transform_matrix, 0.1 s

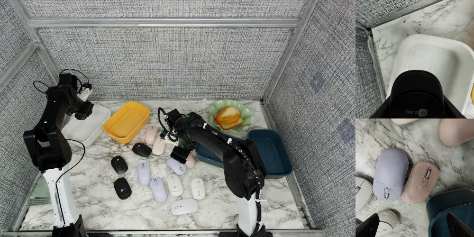R 331 -85 100, 13 -1 -99, 86 -50 12, 87. L 551 408 135, 44 10 -89, -22 -95 -21, 60. Camera -124 -49 880, 64 -1 -77, -1 -100 0
right matrix: 0.493 0.860 0.129 0.331 0.868 -0.496 -0.013 -0.085 0.053 0.118 -0.992 0.100; gripper: 0.087
left matrix: 0.872 -0.224 0.436 0.551 -0.294 -0.951 0.099 0.408 0.392 -0.214 -0.895 0.135; gripper: 0.060

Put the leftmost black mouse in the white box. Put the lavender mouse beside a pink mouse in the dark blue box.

right matrix: 0.689 0.705 0.171 0.313 0.724 -0.680 -0.114 -0.040 0.036 0.203 -0.979 0.097; gripper: 0.089
left matrix: 0.792 -0.408 0.454 0.574 -0.485 -0.872 0.063 0.411 0.370 -0.270 -0.889 0.126; gripper: 0.044
